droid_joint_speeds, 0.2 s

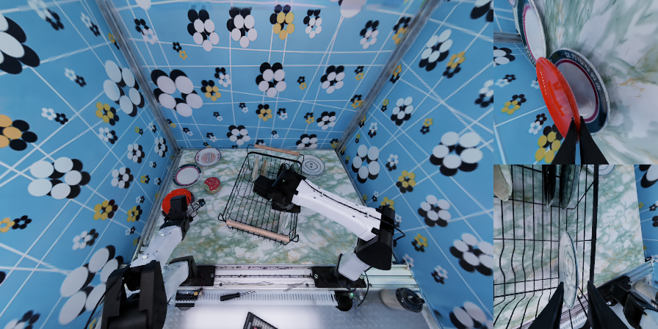R joints 55 101 97 -92 26 68, 229 -101 200, 29 -33 -90, -24 -93 27, 31. L joints 9 65 20 -3 -19 70, 263 402 57, 56 42 -72, -58 -43 -70, 6. Camera -47 67 798, 64 1 -77, 1 -100 0

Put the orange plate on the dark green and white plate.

[0.00, 0.00, 0.00, 0.00, 0.00, -0.01, 0.67, 0.00, 0.00, 0.00, 0.00, 0.00, 0.00, 1.00]
